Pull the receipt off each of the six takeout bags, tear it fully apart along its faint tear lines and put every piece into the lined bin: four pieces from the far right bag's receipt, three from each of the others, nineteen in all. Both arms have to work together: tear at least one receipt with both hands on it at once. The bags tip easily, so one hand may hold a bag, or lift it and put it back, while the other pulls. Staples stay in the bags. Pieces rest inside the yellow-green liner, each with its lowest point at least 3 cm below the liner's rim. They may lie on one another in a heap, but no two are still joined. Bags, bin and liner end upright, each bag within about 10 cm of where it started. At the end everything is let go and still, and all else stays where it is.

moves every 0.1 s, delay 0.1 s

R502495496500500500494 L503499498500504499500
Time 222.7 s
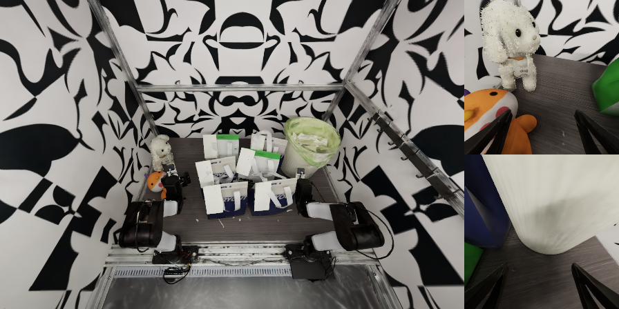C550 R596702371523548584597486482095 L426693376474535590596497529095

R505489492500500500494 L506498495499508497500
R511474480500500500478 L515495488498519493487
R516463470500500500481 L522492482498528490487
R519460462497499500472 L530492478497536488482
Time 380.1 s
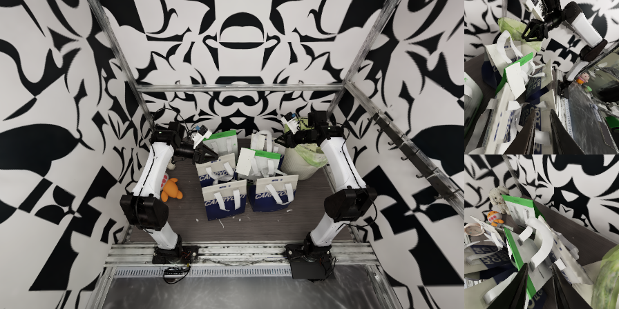C550 R556640389432561541561516578036 L489632358594535501517455412023

R463509472515460499500
R468513474514464501500
R478517479510474502500
R485520484505483502500
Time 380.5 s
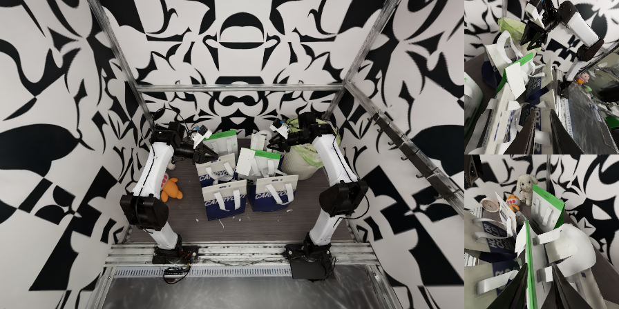C550 R547644383422558524530501595036 L489632358594535501517455412023

R491516488501490502500
R493507492501494502500
R494499494501496503500
R495498494500497503500
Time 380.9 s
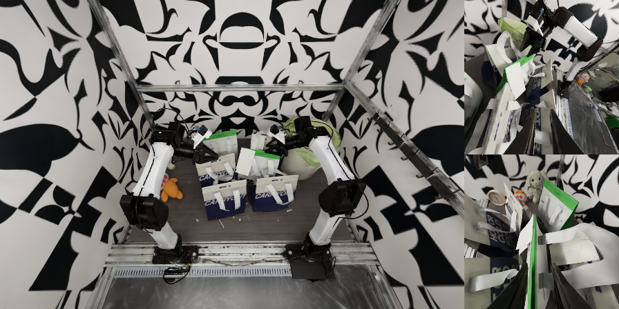C550 R546648382421558520524499597036 L489632358594535501517455412023

R495498493499497502500
R496498493498497502500
R496498493498498502500
R498499494
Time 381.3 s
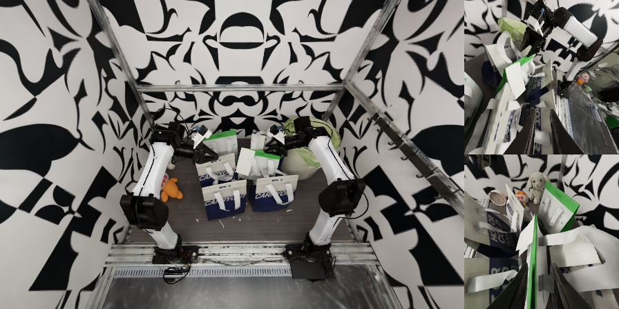C550 R545648382420557519522499597036 L489632358594535501517455412023

R499499496
R500500497
R500499498
hold
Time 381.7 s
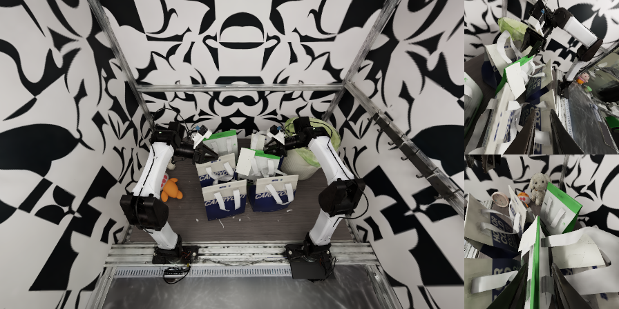C550 R544648381419556517521500598036 L489632358594535501517455412023

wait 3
R500502500
R500506500
R501514500500500497500
R501517501501500494500
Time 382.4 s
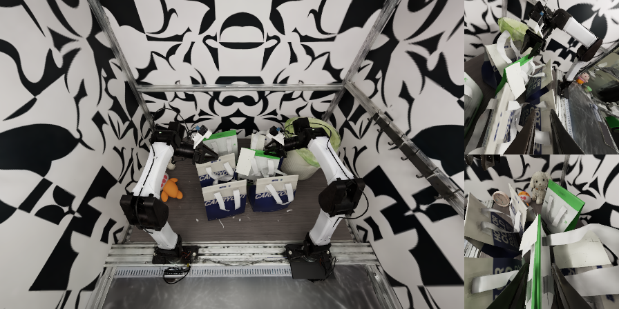C550 R544650380419557516521503598036 L489632358594535501517455412023

R501515502502500493500
R502515503502501491500
R503511504502501493500
R504508505503501494500
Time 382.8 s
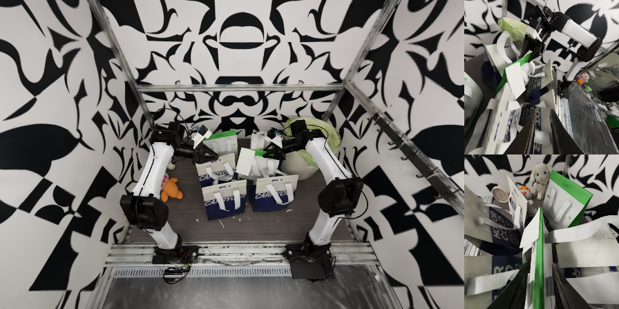C550 R544654379422561515521503598036 L489632358594535501517455412023

R504506505502501496464
R504506504502501497464
R503505504502501497485
R503505504501501497490
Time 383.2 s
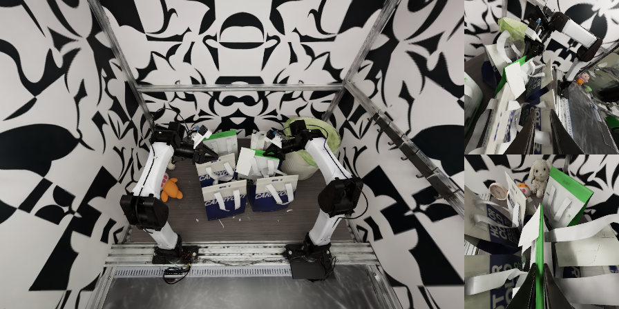C550 R544655380423561515521502598010 L489632358594535501517455412023

R503505504501501497491
R503504504501501498491
R503504504
R503504504
R502504503
R503498501502500499492
R503493498
R504480491504498501492
R505467485506497503492
R506453478508496505492
R506440472509495508492
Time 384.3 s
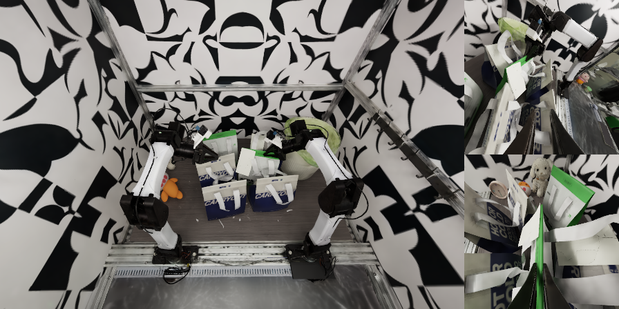C550 R545654378424563515520500598009 L489632358594535501517455412023

R504430469509495511492
R501426465509493513492
R499427464508492514492 L507502498499502500500
R498431463507492515492 L514504495498505500500
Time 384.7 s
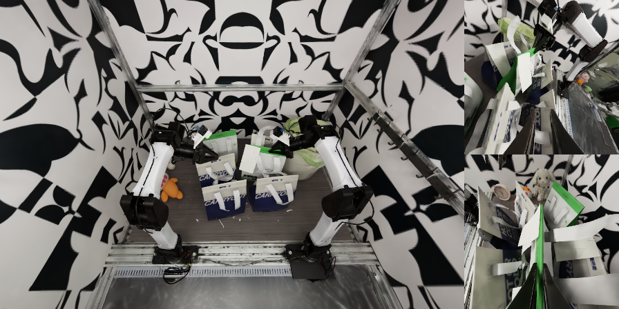C550 R548639373422559520518491598009 L489632358594535500517455412023

R497443467505492514492 L531509489496511501500
R496453470503493513492 L546514483494516501500
R494464476501494512492 L543515486494515501500
R494471480500495511492 L533514493494511501500
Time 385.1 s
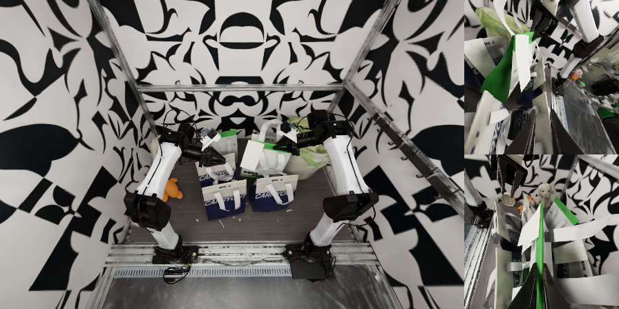C550 R549630369419555520515487598009 L499634352593535487506453412023

R494475483500496510492 L517507501497505501500
R494475485501496509492 L507502505
R494475487502496509492 L503500505
R494475487502496509492 L502501505
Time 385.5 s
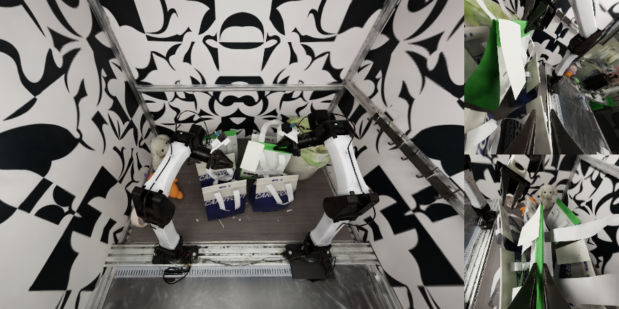C550 R549628367418555518514489598009 L505636350591535480500450413023

R494479489502496509492 L502502505
R495484491501497508492 L502502505
R496488493501498506492 L502502504
R497493496500498504492 L502502503
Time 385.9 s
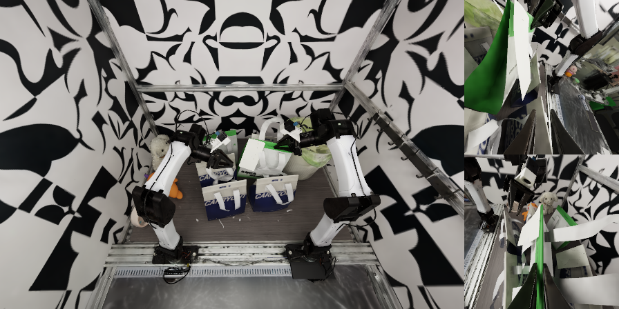C550 R548624365415550517513488598009 L505636351591535480500450413023

R498498499
R498500500
R498500501
R498501501
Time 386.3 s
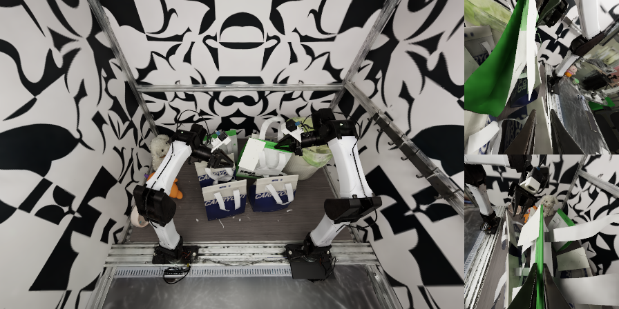C550 R548623364414548517512488598009 L506637351591535480500449414023

R499501502
R499502502
R500502502
R500502502
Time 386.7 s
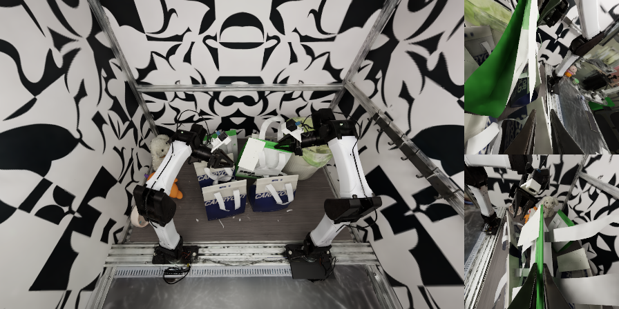C550 R548622364414547517512488599009 L506637351591535479500449414023

R500503503
R500503502
R500502502
R500502501
hold
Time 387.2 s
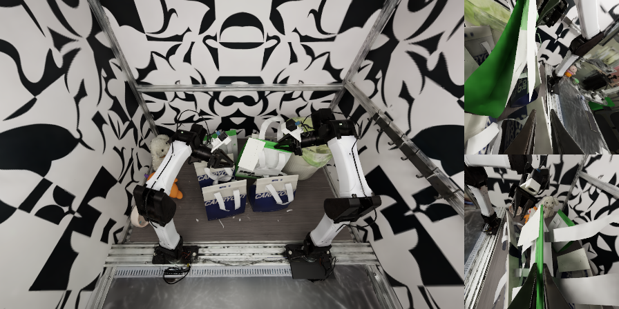C550 R548623364414548516512488599009 L506637351591535479500449414023

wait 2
L503506509502502499500
L506512518503504498500
L509515518502505498500
L510514512501505497500
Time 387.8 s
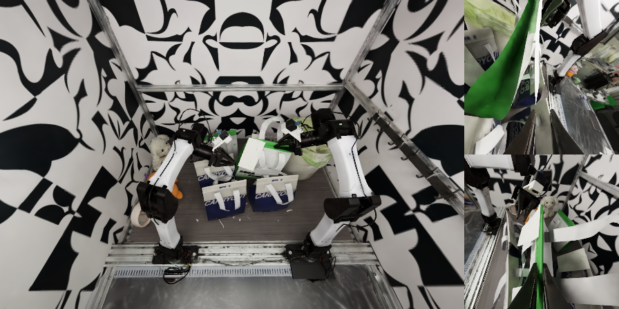C550 R548623364414548516512488599009 L507640357591536478498451413023

L511506500501505497500
L513499494501504496500
L515497492501504495500
L515499492499503495500
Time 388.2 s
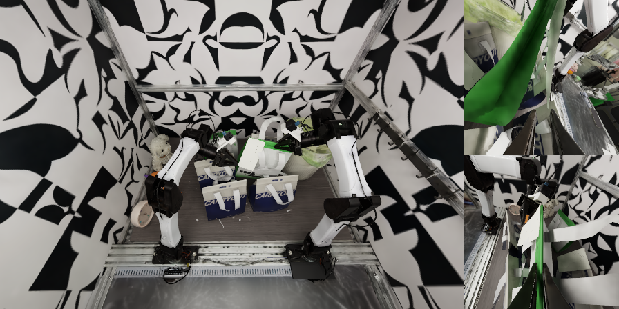C550 R548623364414548516512488599009 L511643357590535474494452413023

L512499491498502496500
L509498490498502497500
L504493492499501497500
L501491493500500497500
